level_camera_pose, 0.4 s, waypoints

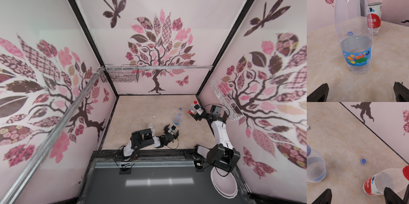R 371 676 446, -45 54 71, 69 -30 66, 77. L 191 823 346, 56 25 79, 80 7 -59, 92. Camera 894, -1 77 64, 100 1 0
R593669361455554571569470566077 L548706336556525579580507441092

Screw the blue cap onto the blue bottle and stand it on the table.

R585663372465578552550469581069 L549701339554515583584501446093
